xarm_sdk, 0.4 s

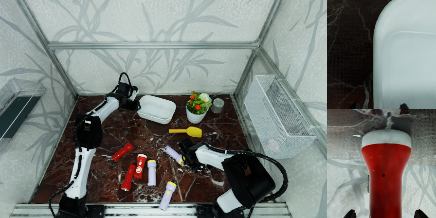R 248 -327 81, 39 -75 -54, 88 48 -2, 55. L 587 112 55, 46 -35 -82, -36 -91 19, 39. Camera -119 -62 880, 64 0 -77, 0 -100 -1
right.set_servo_cartesian([247.7, -327.3, 81.4, -178.0, 57.5, 120.2])
right.set_gripper_position(504)
left.set_servo_cartesian([587.5, 112.2, 55.5, 167.0, -32.9, -14.6])
left.set_gripper_position(353)

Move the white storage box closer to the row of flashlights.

right.set_servo_cartesian([223.4, -278.9, 114.4, -177.3, 56.2, 120.4])
right.set_gripper_position(506)
left.set_servo_cartesian([592.6, 109.7, 51.6, 166.7, -33.6, -13.8])
left.set_gripper_position(281)
